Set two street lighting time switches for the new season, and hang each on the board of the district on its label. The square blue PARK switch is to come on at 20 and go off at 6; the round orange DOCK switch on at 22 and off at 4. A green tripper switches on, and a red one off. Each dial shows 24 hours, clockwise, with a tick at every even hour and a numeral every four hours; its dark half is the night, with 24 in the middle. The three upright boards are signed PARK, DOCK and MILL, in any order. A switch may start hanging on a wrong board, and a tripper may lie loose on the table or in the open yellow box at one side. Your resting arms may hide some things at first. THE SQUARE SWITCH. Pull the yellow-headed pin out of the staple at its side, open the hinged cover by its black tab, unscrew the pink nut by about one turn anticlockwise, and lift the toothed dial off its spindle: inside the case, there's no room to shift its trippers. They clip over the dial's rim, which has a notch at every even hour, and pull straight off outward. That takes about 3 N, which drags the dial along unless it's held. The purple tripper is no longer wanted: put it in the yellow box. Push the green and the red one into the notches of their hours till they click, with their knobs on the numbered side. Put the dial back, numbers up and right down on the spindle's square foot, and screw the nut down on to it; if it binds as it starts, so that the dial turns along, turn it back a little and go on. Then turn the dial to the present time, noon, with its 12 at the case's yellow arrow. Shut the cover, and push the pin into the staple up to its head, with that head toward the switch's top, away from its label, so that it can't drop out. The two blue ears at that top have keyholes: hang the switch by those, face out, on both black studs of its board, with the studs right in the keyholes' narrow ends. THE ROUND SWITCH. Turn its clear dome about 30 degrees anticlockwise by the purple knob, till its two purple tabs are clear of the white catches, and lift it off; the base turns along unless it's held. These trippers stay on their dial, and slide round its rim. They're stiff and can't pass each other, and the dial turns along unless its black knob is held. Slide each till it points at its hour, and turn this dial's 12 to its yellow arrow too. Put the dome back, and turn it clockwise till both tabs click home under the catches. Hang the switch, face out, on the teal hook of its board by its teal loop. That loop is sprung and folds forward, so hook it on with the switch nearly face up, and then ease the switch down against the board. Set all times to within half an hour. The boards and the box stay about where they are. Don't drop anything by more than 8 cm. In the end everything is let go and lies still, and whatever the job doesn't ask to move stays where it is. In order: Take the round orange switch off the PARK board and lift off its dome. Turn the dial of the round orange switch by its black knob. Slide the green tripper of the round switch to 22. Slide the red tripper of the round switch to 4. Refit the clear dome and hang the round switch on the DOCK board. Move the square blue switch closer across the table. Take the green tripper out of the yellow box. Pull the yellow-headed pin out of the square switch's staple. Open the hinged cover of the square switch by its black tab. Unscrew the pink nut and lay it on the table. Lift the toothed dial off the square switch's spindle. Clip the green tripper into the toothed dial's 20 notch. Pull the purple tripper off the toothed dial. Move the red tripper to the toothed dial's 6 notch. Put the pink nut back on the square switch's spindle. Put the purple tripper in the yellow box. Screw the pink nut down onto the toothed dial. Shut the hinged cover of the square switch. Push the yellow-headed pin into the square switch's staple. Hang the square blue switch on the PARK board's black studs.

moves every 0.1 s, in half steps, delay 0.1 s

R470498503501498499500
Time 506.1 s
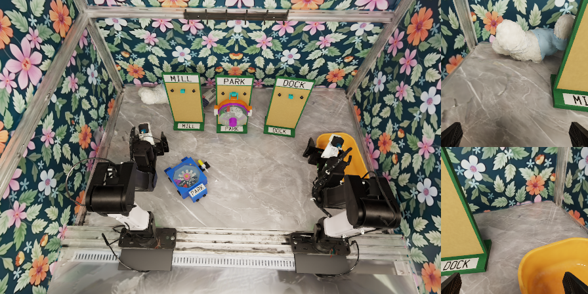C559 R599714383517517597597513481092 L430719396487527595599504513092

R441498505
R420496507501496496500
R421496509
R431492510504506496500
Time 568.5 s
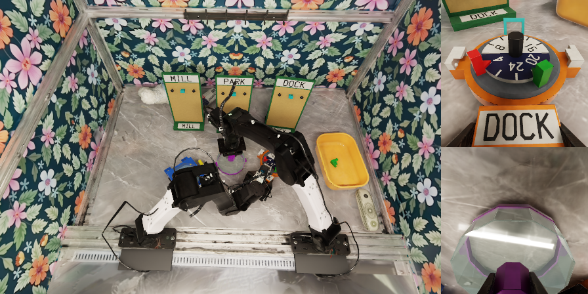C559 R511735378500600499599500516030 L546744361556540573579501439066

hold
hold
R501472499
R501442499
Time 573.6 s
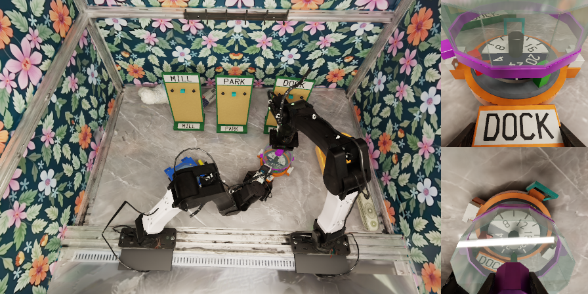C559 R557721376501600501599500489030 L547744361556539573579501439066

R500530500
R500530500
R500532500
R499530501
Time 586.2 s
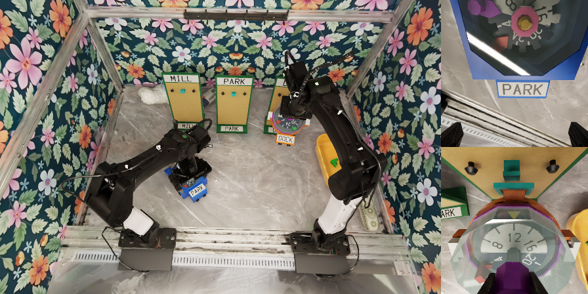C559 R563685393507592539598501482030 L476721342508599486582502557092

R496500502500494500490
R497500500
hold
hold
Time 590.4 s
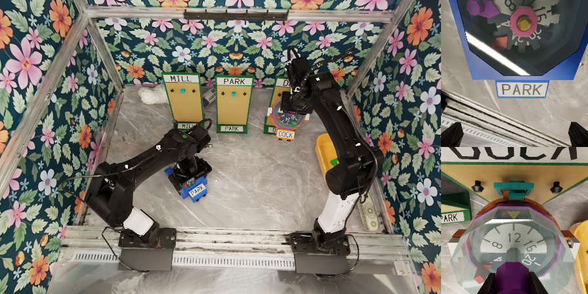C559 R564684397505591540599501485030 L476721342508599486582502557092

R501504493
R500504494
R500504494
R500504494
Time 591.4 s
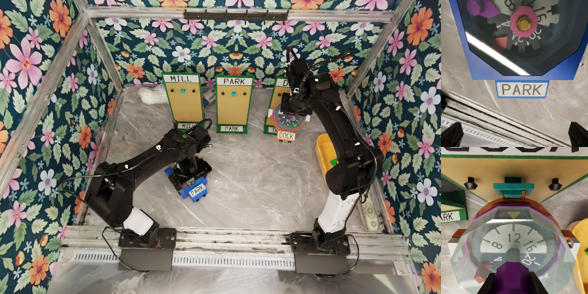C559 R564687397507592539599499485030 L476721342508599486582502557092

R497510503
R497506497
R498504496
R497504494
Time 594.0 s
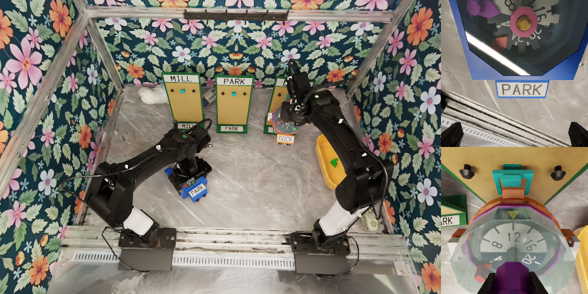C559 R565691395506586551599501486030 L476721342508599486582502557092

R498532520548504490490
R498532520548504490490
R498532520548504490490
R499532521548504490490
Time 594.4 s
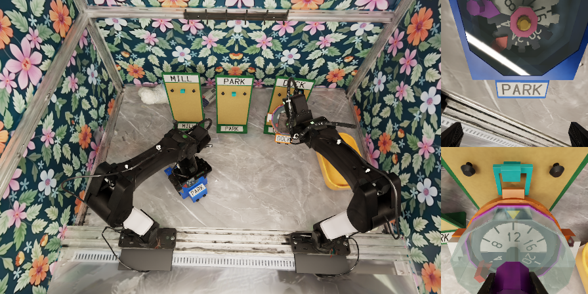C559 R564696395509570570599501486030 L476721342508599486582502557092

R499530521548504490490
R499530521548504490490
R501528523548504490490
R501528523548504490490
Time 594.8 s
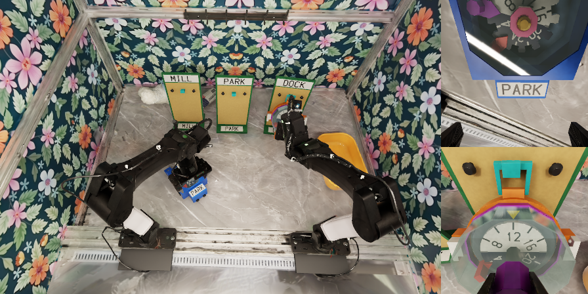C559 R565701396512551585599500486030 L476721342508599486582502557092

R500526524548504490490
R501520520534504493490
R501516517531504493490
R499516516529504492490
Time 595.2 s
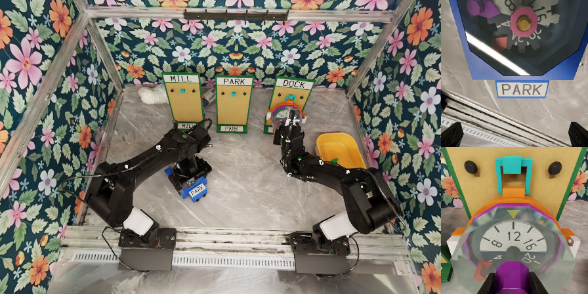C559 R565706398514533594599499486030 L476721342508599486582502557092

R501516517531504493490
R500512511524504495490
R500510508521502495490
R500512508521502495490
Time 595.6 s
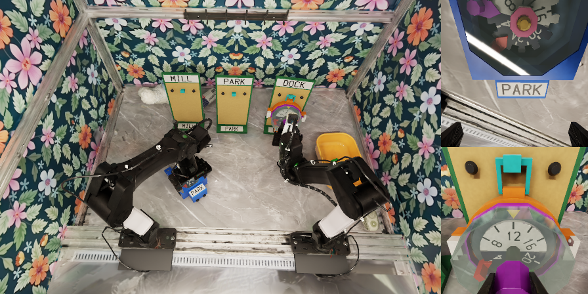C559 R565708401515520597599499485030 L476721342508599486582502557092

R500512511525502493490
R500512511525502493490
R502508507518502495490
R500504503511500497490
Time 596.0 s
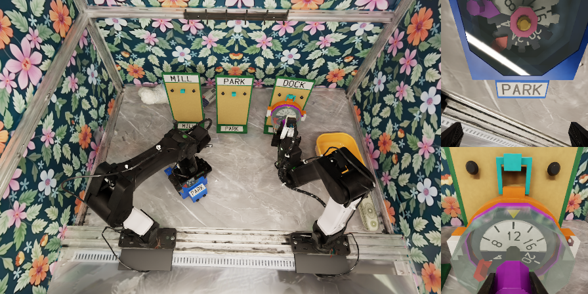C559 R565710402516510598599499484030 L476721342508599486582502557092

R501502499506500497490
hold
hold
hold
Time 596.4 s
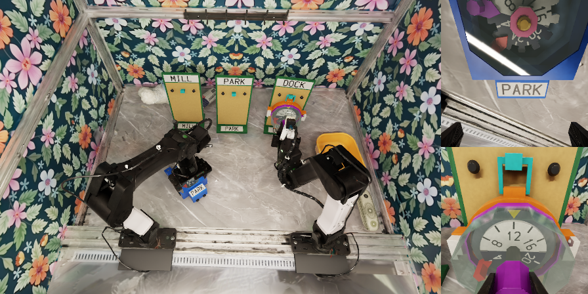C559 R565710402516508598599497484030 L476721342508599486582502557092

hold
hold
hold
hold
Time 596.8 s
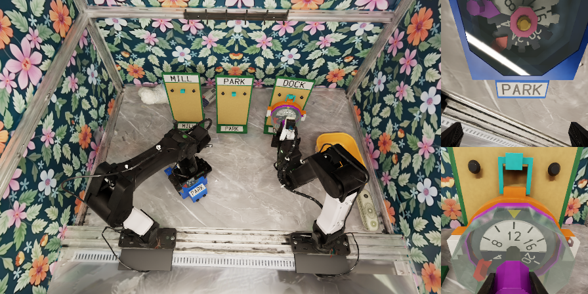C559 R565710402516506598599497484030 L476721342508599486582502557092

hold
hold
R500500500500502500531 L506526500
R500500500500502500531 L511554502501498499500
R500500500501502501527 L514570499
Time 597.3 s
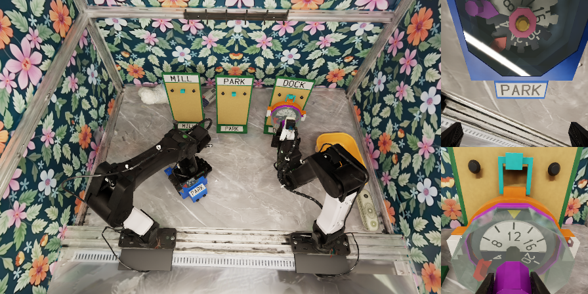C559 R565710402516506599599497484046 L476722342508599486582501557092

L514574497
R498488485 L517562499
R495478468 L517556499
R492466452 L513554498
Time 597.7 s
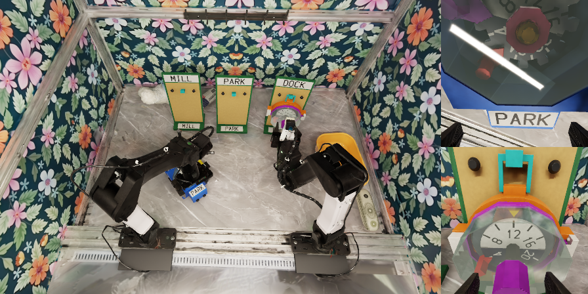C559 R565711401516507598599497484060 L477733342507599485582503558092

R491454448 L513554495
R495454449 L511540497
R498466449 L510524498
R521490460485512508500 L504512501
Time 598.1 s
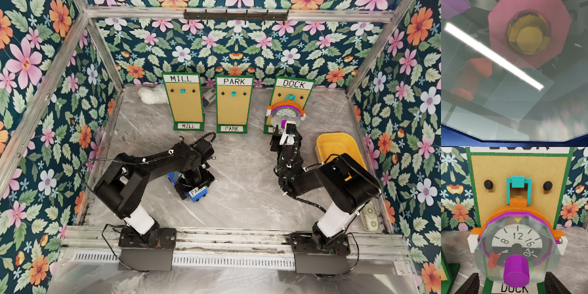C559 R563704394514504599599498486060 L478739341509598485582502558092

R544510473472520515500 L501510501
R563526482463526523500 L500510500
R567540483456528527500 L499510499
R570546486454528529496 L499508499
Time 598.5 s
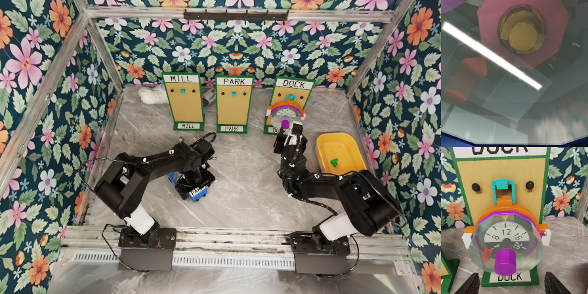C559 R567702389520514597598504479060 L479740341510598485581501558092

R569546482453528530500 L497506500
R566548479452526532493 L496502502
R563544476453526533495 L496502502
R560542474453524533493 L496502502
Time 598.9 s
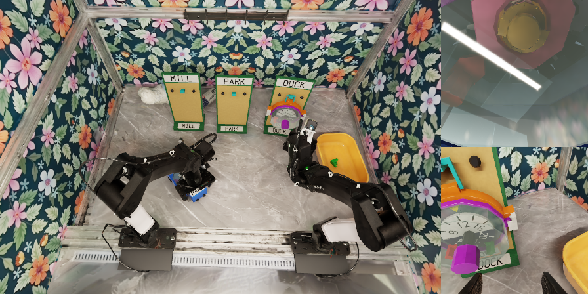C559 R579707389531536588592512463053 L479740341510598486581500558092

R557540471455524534495 L496502502
R555536470455524534493 L496502502
R553532470456524536495 L496502502
R551532468456524536493 L496502502
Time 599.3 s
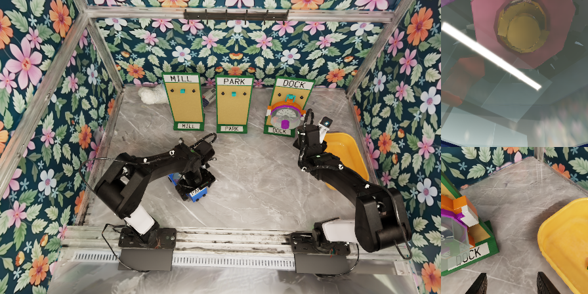C559 R589711387535557574583517448044 L479740341510599486581500558092

R550538467453522536495
R548540466453522536493
R547538464453522536495
R544534464455522537500
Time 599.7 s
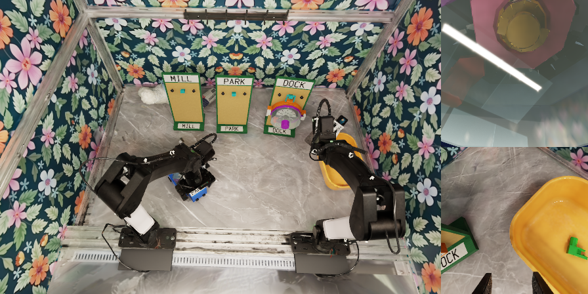C559 R600715385533575557572518433036 L479741341509599486581500558092

R544530464456522536500
R542528463456522536500
R541526462456522536500
R540524460455522537500
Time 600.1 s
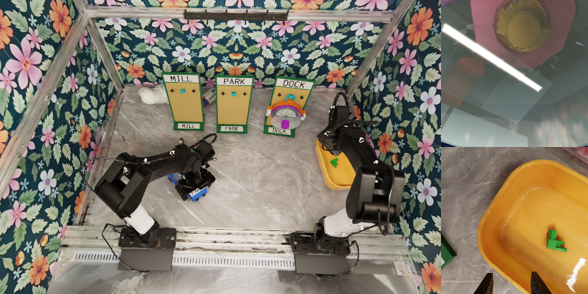C559 R610720383526589537560515421034 L479741341509599487581500558092

R540524460455522537500
R535520459456522536500
R528518458459520533500
R517512458464516527500
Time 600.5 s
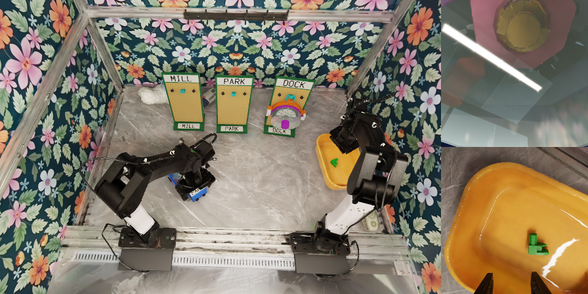C559 R619724382515597518547509412034 L479741341509599487581500558092

R504514460472510521500
R494514465478506515500
R492514471482504513500
R495512476485504510500
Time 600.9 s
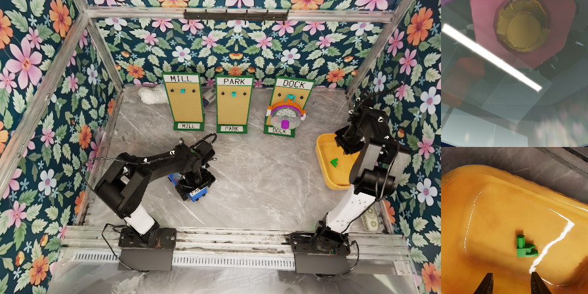C559 R622727380507599508542504409034 L479741341509599487581500558092

R499510480488506508500
R501508482489506506500
R501510482489504506500
R499506483490504507500
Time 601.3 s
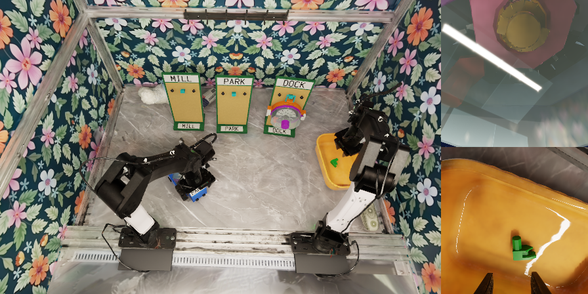C559 R622730379505600504541502409034 L479741341509599486581500558092

R498502485492504506500
R497496486493502505500
R495494487493502505500
R495494487493502505500
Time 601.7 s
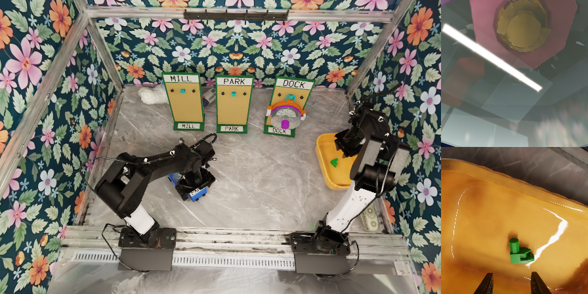C559 R623731378504600503540501408034 L479741341509599486581500558092

R495494487493502505500
R495494487494502503500
R497496489494502503500
R498498490
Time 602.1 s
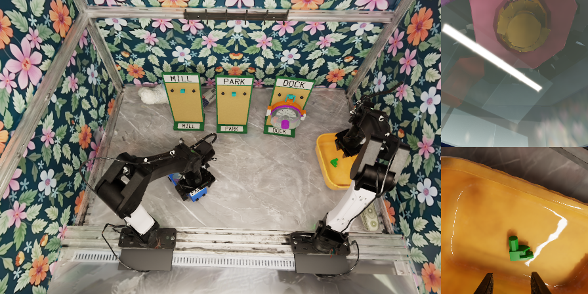C559 R622731378503600502540501408034 L479741341509599486581500558092

R498498496
hold
hold
hold
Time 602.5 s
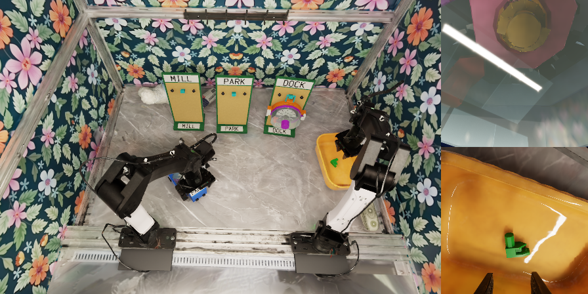C559 R622730377502600500539499408034 L479741341509599486581500558092

hold
R502520504499506501500 L501498499499500499460
R502538507499512504500 L501498499499500499460
R503556508497516506495 L501498499499500499460
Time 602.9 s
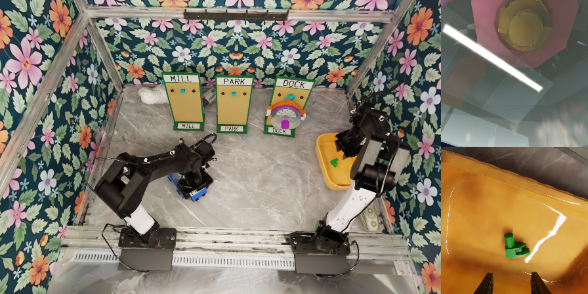C559 R622732377501600499538499407034 L479741341509599486582501558070

R505562510499520507495 L504498498499500499460
R505544507502514504500 L508470500499504499460
R501526501503510503500 L511440500499508499460
R500512500 L524416500499518499490
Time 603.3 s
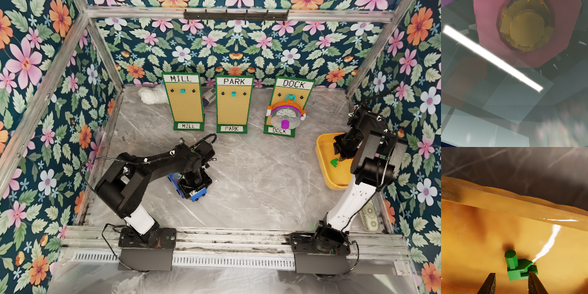C559 R623739378498600498531498405030 L478740340507599485582502557066

R500506500 L540402507503526494490
R500506497 L553422505504538493490
R500506494 L554448501503546494490
R500504494 L554472498500550497490
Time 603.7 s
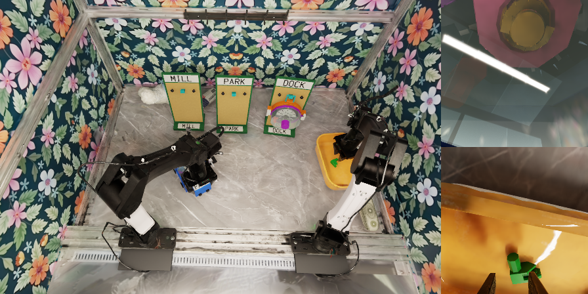C559 R623740378498600499529499404030 L484729341507599485589501545066

L557484501500554500490
L561482508503554497490
R500496503 L564478510505556494490
R500496500 L558490510505550494490
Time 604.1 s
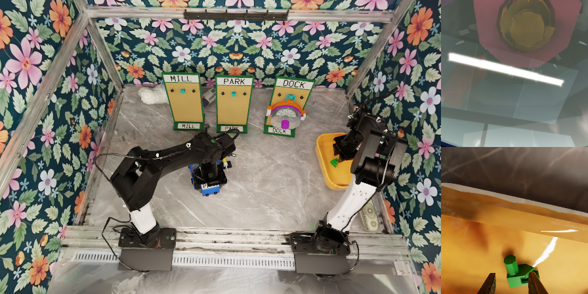C559 R623741378498600499529499404030 L492729340501598480598503520066

R500496500 L551504512505546494490
L534522510504530496490
R500496500 L522528512505518494490
R500496500 L519518515508508491490
